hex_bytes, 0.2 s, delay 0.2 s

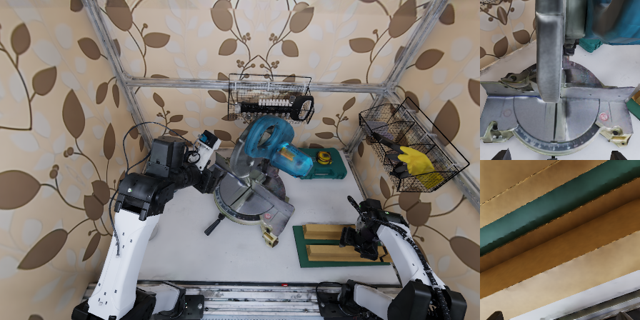R 439 817 259, 1 100 -3, 88 -2 -48, 74. L -65 481 378, 54 55 64, 77 -1 -64, 64. Camera 909, 1 76 65, 100 -2 0

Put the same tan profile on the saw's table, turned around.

8008008008137F1CD83798037FC80381780A7FC4EE
